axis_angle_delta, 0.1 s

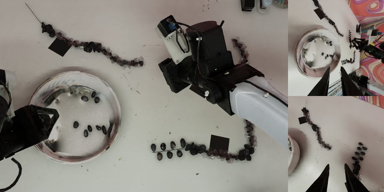R 368 -127 77, 53 35 -77, 54 -84 -1, 35. L 220 125 154, 54 -53 -66, 10 -73 67, 23. Camera 1 2 853, 34 -8 -94, -4 -100 7

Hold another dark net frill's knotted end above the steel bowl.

right position: -0.7 -4.1 -0.4; rotation: 0.05 -0.26 -0.96 5.6; gripper: 3.6
left position: 0.0 0.0 0.0; rotation: -0.03 -0.88 -0.47 0.1; gripper: 2.4
